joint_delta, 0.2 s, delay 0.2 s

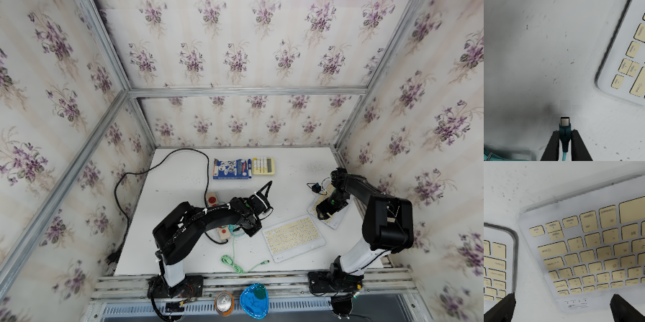R joints -10 98 61 -56 -1 -41, 272 -346 49, -3 4 -100, 51 -86 -5, 90. L joints -53 104 65 -37 0 -1, 216 9 38, 14 -18 -97, -80 -60 -1, 9. Camera -131 71 892, 65 -3 -76, -3 -100 1

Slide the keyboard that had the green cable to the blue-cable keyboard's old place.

R374512527510491280500 L500500500500500500491
